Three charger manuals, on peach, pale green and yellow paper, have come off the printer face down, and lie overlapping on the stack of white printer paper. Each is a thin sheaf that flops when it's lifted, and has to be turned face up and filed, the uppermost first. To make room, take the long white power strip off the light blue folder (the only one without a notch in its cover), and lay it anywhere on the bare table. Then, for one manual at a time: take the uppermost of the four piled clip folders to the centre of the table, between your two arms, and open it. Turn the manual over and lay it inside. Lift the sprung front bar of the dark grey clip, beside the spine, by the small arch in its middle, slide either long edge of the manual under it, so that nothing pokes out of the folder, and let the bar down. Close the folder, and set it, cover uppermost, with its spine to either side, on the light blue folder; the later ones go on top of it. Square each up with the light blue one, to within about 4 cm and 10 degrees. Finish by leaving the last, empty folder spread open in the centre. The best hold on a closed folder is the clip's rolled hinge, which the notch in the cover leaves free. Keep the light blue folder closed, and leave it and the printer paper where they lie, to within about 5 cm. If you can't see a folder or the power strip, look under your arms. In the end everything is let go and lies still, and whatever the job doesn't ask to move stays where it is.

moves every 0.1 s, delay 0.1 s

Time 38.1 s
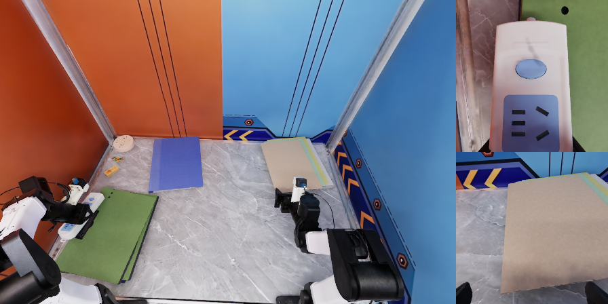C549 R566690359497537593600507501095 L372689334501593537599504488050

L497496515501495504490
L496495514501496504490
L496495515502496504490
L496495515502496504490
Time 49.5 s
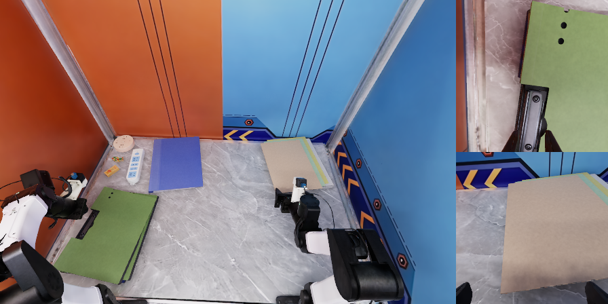C549 R566690359497537593600507501095 L373686328495593535600507495022

L503509487504506500500
L503496503506506501500
L505494504506505501500
L506495502505503500500
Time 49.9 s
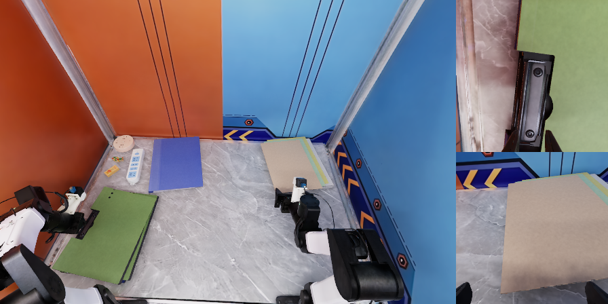C549 R566690359497537593600507501095 L371689324496593535599508492022

L507495501504503499500
L506497500503502499500
L505500500
L504502499
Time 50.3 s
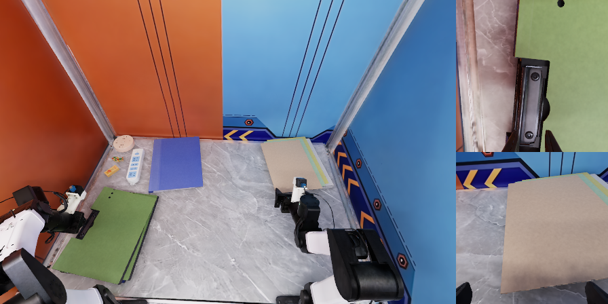C549 R566690359497537593600507501095 L373688325496592539599508490022

L502501499
hold
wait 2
L495507502500502502500
L491514506500504503500
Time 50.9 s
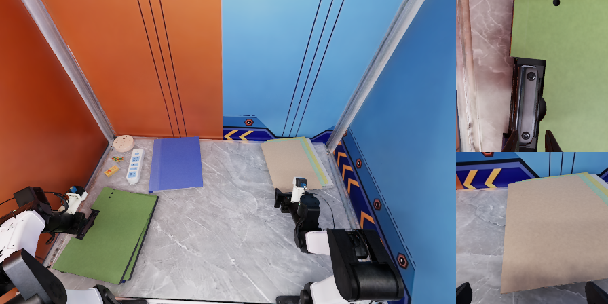C549 R566690359497537593600507501095 L373688325497592539599508490022

L488519508500506505500
L487521509500507505500
L487519508500506504500
L489512506500504504500
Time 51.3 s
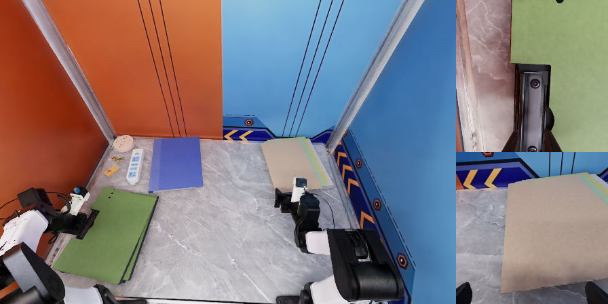C549 R566690359497537593600507501095 L371693327496592540598511483022

L491511504500502503500
L494512501
L496515499
L497515499
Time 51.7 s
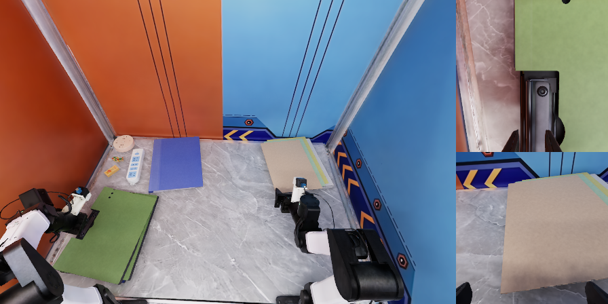C549 R566690359497537593600507501095 L370695328495591541597514481022

L496515499
L496514500
L496512499
L496510499
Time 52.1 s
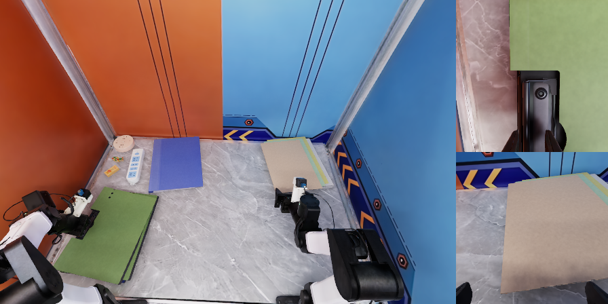C549 R566690359497537593600507501095 L370697328495591541597514481022

L496507499
L496507499
L497507498
L497507498
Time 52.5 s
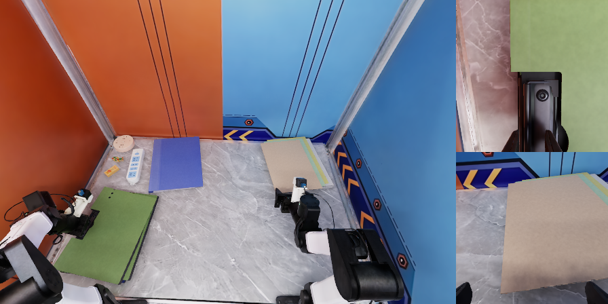C549 R566690359497537593600507501095 L370698328495591542597514481022

L497506498
L498503498
L498502498
L499503498
